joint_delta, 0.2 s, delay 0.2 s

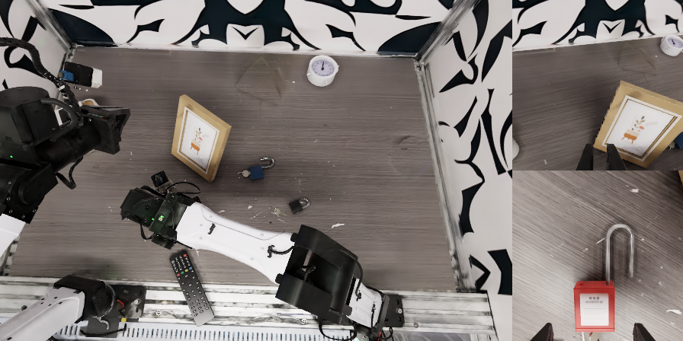R joints 69 124 100 -55 9 37, 190 120 60, 22 14 -97, 51 -86 -1, 61. L joints -8 67 62 -27 9 -2, 357 220 266, 78 -30 -56, -27 -95 13, 13. Camera 66 -47 777, 34 0 -94, 3 -100 1

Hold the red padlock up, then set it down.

R499496468532497490501 L500500500500500500499
